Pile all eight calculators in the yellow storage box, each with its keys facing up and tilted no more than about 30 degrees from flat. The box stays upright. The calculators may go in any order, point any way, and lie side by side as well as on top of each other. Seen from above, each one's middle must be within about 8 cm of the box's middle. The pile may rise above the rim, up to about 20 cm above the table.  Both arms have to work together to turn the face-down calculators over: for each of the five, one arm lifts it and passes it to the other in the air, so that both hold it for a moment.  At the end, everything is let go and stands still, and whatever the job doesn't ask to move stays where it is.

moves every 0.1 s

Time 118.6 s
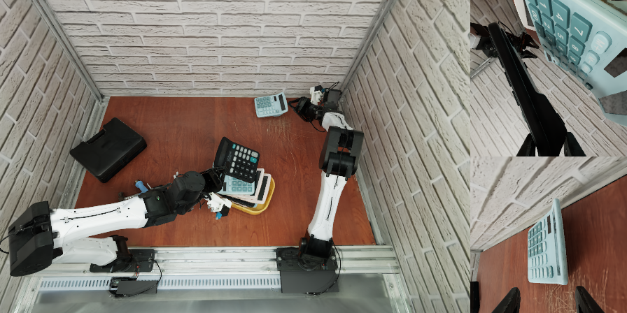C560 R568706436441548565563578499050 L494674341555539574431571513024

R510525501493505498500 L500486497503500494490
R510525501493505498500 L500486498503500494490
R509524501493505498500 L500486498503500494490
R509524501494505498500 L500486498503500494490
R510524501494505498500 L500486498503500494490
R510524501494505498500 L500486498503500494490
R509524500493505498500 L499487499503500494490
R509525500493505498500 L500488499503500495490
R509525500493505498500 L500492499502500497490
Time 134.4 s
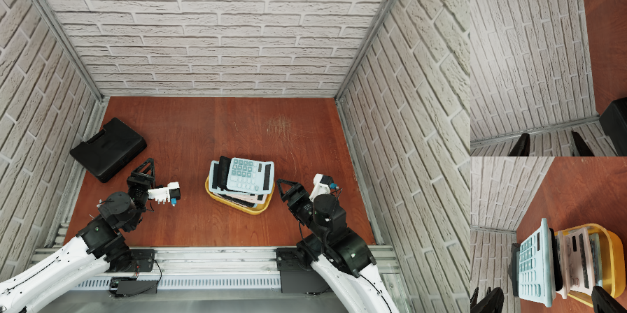C560 R541674325455541580547586482079 L439666344515510598476597494034

R501494499503501502500
R502494499503501502500
R502494499503501502500
R503494500503502502500
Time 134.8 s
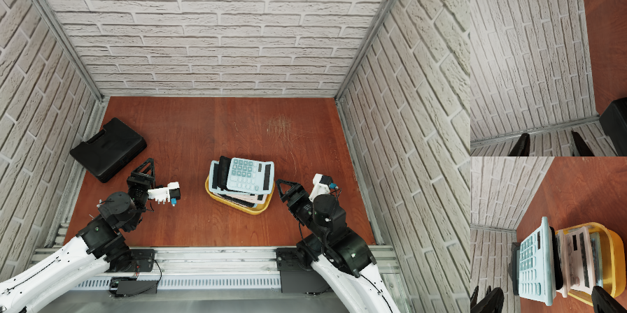C560 R541674324455541579547586483079 L439666344515510598476597494034

R502494500503501502500
R503494500503502502500
R503494500503502502500
R502494500503501502500
R503494500503502502500
R503494500503502502500
R502494500503501502500
R503494500503502502500
R502494500502501502500
R502495500502501502500
R502494500503501502500
R502494500503501502500
R502495499503501502500
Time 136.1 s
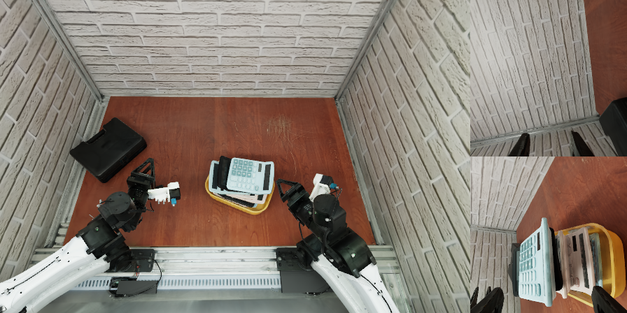C560 R541674325455541580547586483079 L439666344515510598476597494034

R501495499503501502500
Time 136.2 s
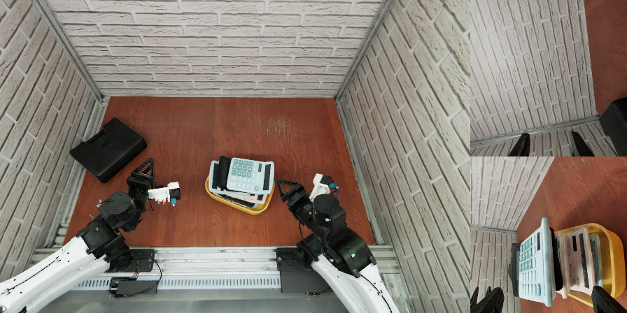C560 R541674325455541580547586483079 L439666344515510598476597494034

done
